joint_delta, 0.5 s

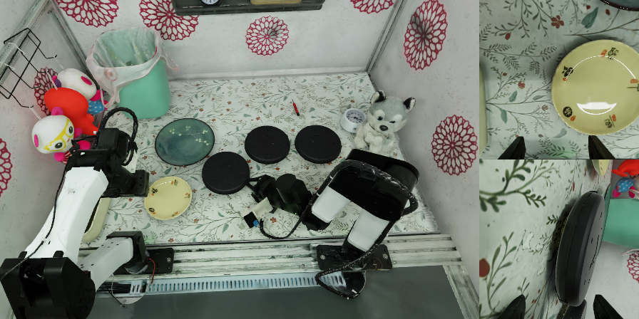R joints 53 97 12 56 0 -89, 212 -26 33, 54 71 -45, 28 36 89, 55. L joints 0 55 44 -66 0 -1, 173 306 116, 24 1 -97, 1 -100 -1, 54. Camera -198 -1 832, 55 1 -84, -1 -100 -2

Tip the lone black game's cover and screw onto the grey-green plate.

R511620549620515501499 L500500500500500500501
